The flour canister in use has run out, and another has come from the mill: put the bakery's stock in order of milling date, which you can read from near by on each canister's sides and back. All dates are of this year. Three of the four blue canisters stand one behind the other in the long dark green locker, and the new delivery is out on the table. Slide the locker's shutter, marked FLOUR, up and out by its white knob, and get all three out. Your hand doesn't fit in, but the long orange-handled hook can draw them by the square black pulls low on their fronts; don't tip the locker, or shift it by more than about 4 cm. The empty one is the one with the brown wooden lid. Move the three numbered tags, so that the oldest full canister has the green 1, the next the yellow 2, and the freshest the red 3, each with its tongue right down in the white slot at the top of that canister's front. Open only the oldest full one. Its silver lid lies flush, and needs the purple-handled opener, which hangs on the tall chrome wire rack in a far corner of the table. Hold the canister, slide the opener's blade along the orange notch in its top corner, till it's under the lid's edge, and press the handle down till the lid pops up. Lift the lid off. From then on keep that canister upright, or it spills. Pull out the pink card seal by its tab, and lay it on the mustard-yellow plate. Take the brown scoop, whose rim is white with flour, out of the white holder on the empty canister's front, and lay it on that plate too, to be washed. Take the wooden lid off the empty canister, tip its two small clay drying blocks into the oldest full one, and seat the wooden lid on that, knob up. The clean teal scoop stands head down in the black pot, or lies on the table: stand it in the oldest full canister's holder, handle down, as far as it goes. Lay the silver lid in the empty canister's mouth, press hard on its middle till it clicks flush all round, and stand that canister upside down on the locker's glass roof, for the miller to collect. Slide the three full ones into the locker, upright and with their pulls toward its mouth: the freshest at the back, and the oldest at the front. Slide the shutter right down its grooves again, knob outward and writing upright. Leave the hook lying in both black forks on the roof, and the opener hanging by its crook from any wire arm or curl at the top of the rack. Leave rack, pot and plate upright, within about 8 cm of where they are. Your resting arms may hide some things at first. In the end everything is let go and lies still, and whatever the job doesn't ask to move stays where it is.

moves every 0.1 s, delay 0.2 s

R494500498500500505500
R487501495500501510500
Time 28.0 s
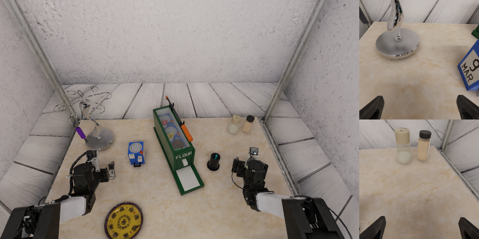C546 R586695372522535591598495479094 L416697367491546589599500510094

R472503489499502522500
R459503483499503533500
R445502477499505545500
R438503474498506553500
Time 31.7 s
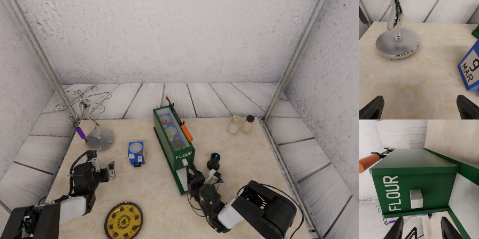C546 R512695359465512593503599489048 L416697367491546589599500510094

R490498519502498501500
R492500517
R495502515500499500500
R497501511
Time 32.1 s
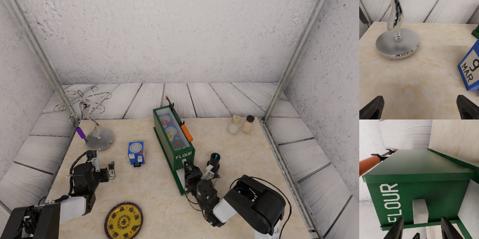C546 R510696364465510593502600490048 L416697367491546589599500510094

R497499508
R497500505
R498501504
R498502504
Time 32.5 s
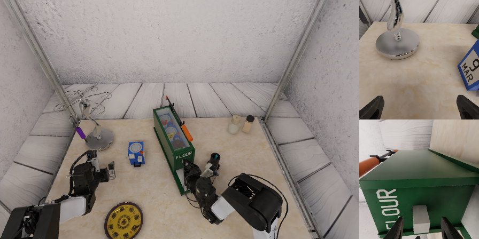C546 R509695366465509593502600491048 L416697367491546589599500510094

R498502504
R498501504
R498501503
R499501501
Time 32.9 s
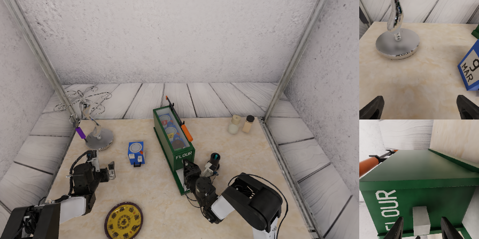C546 R509696366465509593502600491048 L416697367491546589599500510094

hold
hold
hold
R500499501500500500473
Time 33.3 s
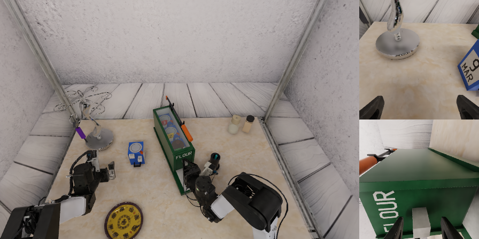C546 R509696367464510593502600490048 L416697367491546589599500510094

R500498501501501500473
R500496502501501501485
R500496502
R500491502503500501500
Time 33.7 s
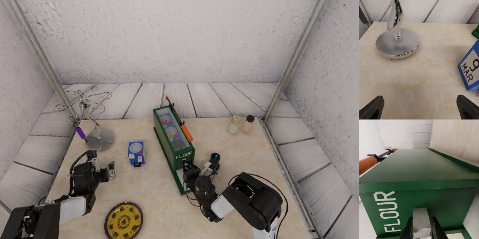C546 R509695367464510593502600491022 L416697367491546589599500510094

R500486502504500502500
R500476502508500503500
R500465501511500505500
R499456501513500506500
R499449501514500507500
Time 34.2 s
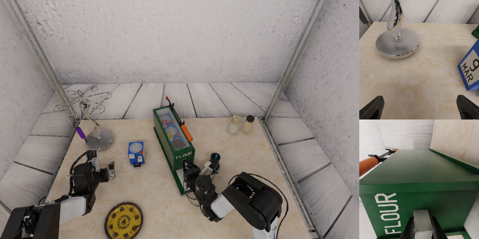C546 R509695367464509593503600492021 L416697367491546589599500510094

R499444501513500507500
R499443501512500507500
R499446501509500505500
R500453501505500503500
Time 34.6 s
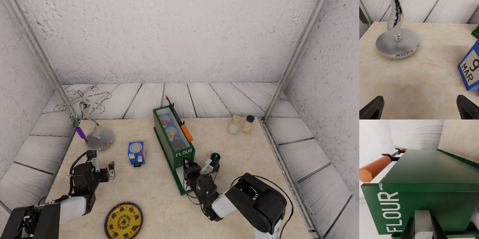C546 R509687368464501593501600499021 L416697367491546589599500510094

R500457500503501502500
R500459500
R501460500502501502500
R501461499503500502500
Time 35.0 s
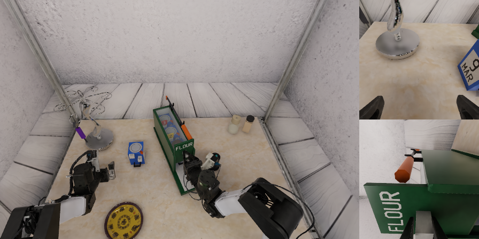C546 R508676368464498593500600502021 L416697367491546589599500510094

R501462498503500502500
R501464498503500502500
R502463499505501504500
R502460498507501506500
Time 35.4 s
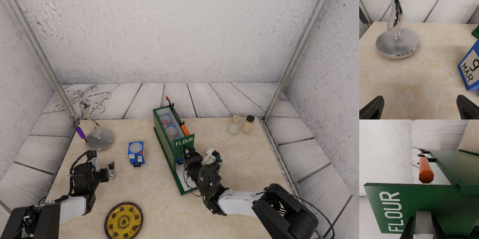C546 R508668368464498593500600502021 L416697367491546589599500510094

R502466498506501505500
R502471498506500505500
R502475498505500504500
R501478498505500504500
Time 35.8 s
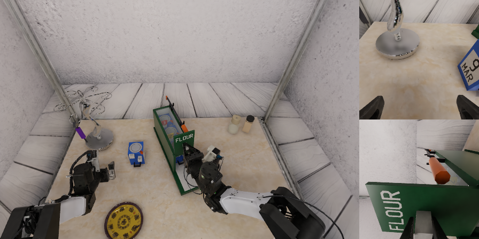C546 R508664368464496593499600503021 L416697367491546589599500510094

R502478498505501504500
R502478498505501504500
R502479498505501504500
R501484499504500503500
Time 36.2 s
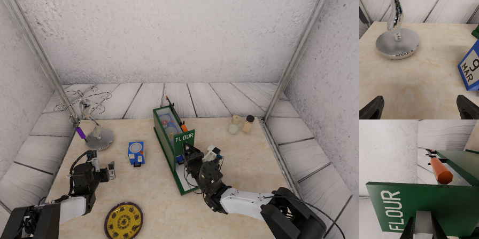C546 R508663368464495593498600504021 L416697367491546589599500510094

R500491499
R499497499
hold
R500499500500500501478
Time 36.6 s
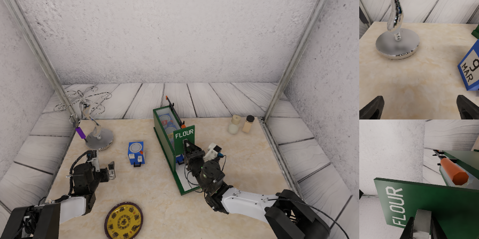C546 R508659368464492593496600507021 L416697367491546589599500510094

R500500500500500501478
R500501500500500500483
R500501500500500500483
R500501500499500500483
